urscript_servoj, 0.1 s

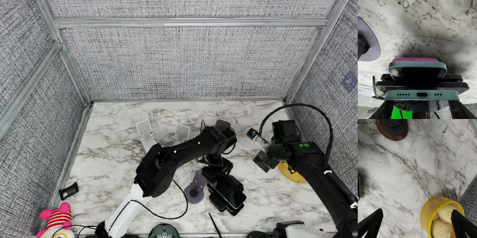R joints 6 68 54 -46 2 -42, 295 -281 169, 52 1 -86, 63 -68 37, 91. L joints -53 137 119 -72 24 -94, 225 -108 65, -32 -24 -92, 65 -76 -2, 71. Camera -140 57 896, 64 0 -77, -1 -100 -1
servoj([0.0988, 1.1785, 0.9458, -0.8000, 0.0270, -0.7384]) # right
rq_move(2) # right
servoj([-0.9264, 2.3857, 2.0710, -1.2489, 0.4124, -1.6376]) # left
rq_move(58) # left

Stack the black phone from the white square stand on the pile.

rq_move(0) # right
servoj([-0.9253, 2.3836, 2.0524, -1.2228, 0.4099, -1.6379]) # left
rq_move(98) # left
